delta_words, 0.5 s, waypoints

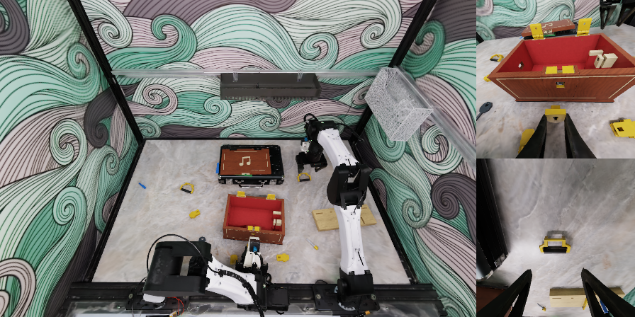R 306 798 617, 0 100 -1, 99 0 10, 73. L 39 808 273, 3 42 91, 99 9 -7, 25. Camera 871, 0 76 65, 100 0 0

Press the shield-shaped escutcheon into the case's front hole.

R right 0 open 1 L right 9 up 12 away 22 tipaway 7 cw 3 tipright 6 close 25
